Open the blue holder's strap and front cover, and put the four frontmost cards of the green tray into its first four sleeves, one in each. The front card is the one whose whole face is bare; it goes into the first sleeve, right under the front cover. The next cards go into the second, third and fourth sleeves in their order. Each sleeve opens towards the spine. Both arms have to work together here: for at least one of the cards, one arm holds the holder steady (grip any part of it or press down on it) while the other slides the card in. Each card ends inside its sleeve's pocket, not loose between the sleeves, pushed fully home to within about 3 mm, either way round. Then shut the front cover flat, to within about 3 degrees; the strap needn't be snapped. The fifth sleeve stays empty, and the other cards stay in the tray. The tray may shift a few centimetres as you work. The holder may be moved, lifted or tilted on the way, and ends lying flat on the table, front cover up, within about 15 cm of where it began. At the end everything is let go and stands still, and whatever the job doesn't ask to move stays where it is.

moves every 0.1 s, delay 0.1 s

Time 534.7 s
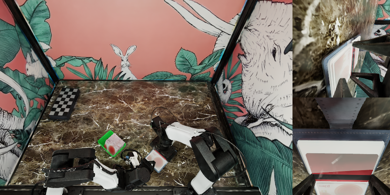C551 R525720331494600493572499431085 L515718319559552561536415538000

R498501500 L497507498
R498500499 L497507499
R498500499 L497507499
R498500499 L497507499
R498500499 L497507499
R498500499 L497507499
L497507499
L497507498
L497507498
L497507498
R498500499500501501514 L497507499
R498500500500500501509 L497507499
R498500500500500501507 L497507499
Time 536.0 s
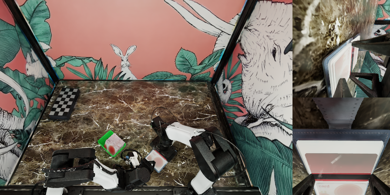C551 R525720331494600492572499431092 L515718319559552561536415538000

R497499502 L497507499
R497499502 L497507499
R497499502 L497507498
R498494502502500501500 L497507498
R498489503 L497507498
R501486506507501500500 L497507499
R505484508511501499500 L497507499
R507483511515501499500 L497507499
R509486514516502498500 L497507498
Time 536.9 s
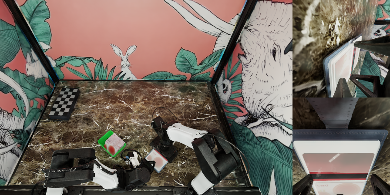C551 R526718331493600496572503431092 L515718319559552561536415538000

R509489516516502496500 L497507498
R508492511512501496500 L497507498
R508497499506478494500 L497507498
R507500493503455491500 L497507498
R505500492502435489467 L497507498
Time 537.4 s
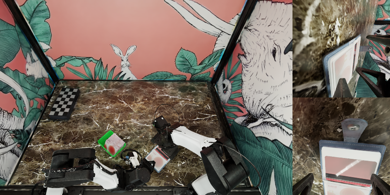C551 R528715337495599514579513441093 L515718319559552562536415537000

R504499491502424487467 L497507498
R503499491502419487482 L497507498
R503499490502417487500 L497507498
R503499490502416487500 L498507498
R503499490502415487500 L498507498
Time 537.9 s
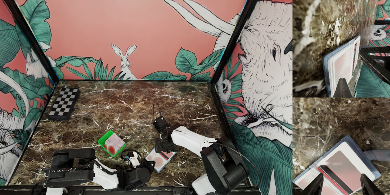C551 R527715338494599514596502526060 L515718319559552562536415537000

R502501490501437490500 L498507498
R502504490499459493500 L498507498
R501506489498478496500 L498507497
R501507489497487498500 L498507497
R501506489496492499500 L497507498
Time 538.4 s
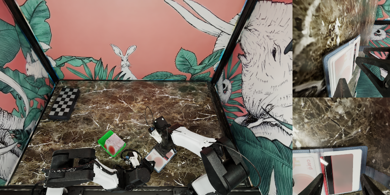C551 R527716337494599515572493569060 L515718319559552562536415537000

R501505489496494499500 L497507498
R500504489496495499500 L497507498
R501504488495496499500 L497507498
R501504488495496499500 L497507498
R501504487495496499500 L497507498
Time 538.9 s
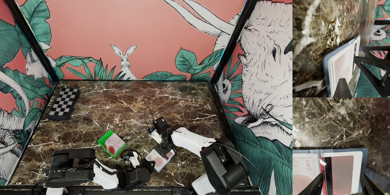C551 R526716338494599516570493571060 L515718319559552562536415537000

R501503488495497499500 L497507498
R501502490496498499500 L497507498
R500501493497499500500 L497507498
R499500495 L498507498
R498500497 L498507498
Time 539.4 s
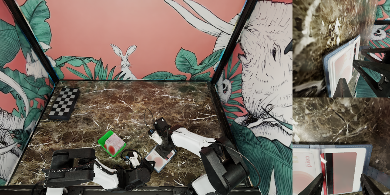C551 R527717336495599513569494572060 L515718319559552562536415537000

R498500498 L498507497
L498507498
L497507498
L497507498
L498507497
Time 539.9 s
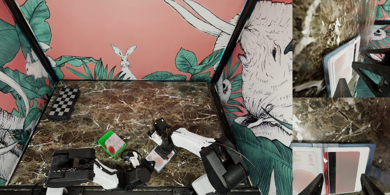C551 R527717335495599512569495573060 L515718319559552562536415537000

L498507498
R500501501 L497507498
R500502501 L497507498
R500504501 L498507498
R499505501 L497507498
R499504502 L497507498
R499504503 L498507497
R499503503 L498507497
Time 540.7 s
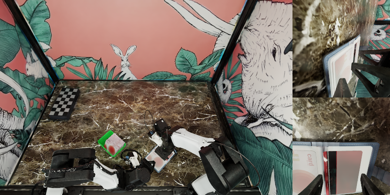C551 R527718334495599511569495573060 L515718319559552562536415537000

R499503503 L497507498
R499503503 L497507498
R499503503 L497507498
R499502503 L498507498
R499501502 L497507498
R499500502 L497507498
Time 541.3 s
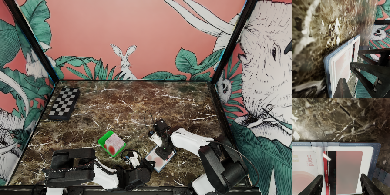C551 R527719334495599511569495573060 L515718319559552562536415537000

R499500502 L497507497
R499500502 L498507497
R499500502 L497507497
L497507498
L497507498
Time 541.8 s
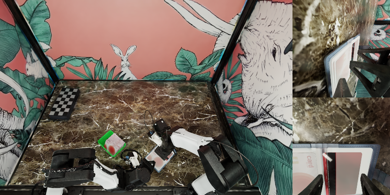C551 R527719335494599512569495573060 L515718319559552562536415537000

R501499498 L497507498
R502500497 L497507498
R502500497 L497507497
R504500499 L497507497
R506499500 L497507497
R508499502 L497507498
R509499503 L497507498
R509499504 L497507498
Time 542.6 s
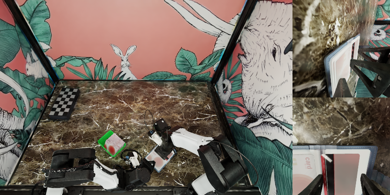C551 R528719336494599513569495572060 L515718319559552562536415537000

R509499504 L497507497
R509499504 L497507497
R510499504 L498507497
R507499503 L497507498
R505499502 L497507498
